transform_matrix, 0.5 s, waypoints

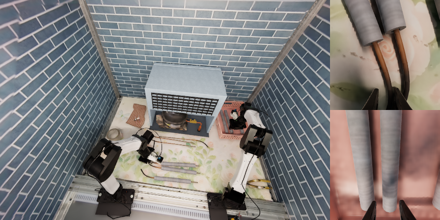R 464 -463 46, 13 2 -99, -1 -100 -2, 31. L 204 131 15, -14 -31 -94, -92 39 1, 22. Camera -92 29 906, 64 3 -77, 4 -100 0
right matrix: 0.992 -0.011 0.127 0.464 -0.013 -1.000 0.022 -0.463 0.126 -0.024 -0.992 0.046; gripper: 0.031
left matrix: -0.359 -0.923 -0.140 0.204 -0.870 0.386 -0.307 0.131 0.337 0.012 -0.941 0.015; gripper: 0.022

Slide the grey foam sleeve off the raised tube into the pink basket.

right matrix: 0.953 0.257 0.159 0.421 0.252 -0.966 0.051 -0.443 0.167 -0.009 -0.986 0.130; gripper: 0.032
left matrix: -0.364 -0.919 -0.148 0.203 -0.867 0.393 -0.306 0.131 0.339 0.017 -0.940 0.007; gripper: 0.000
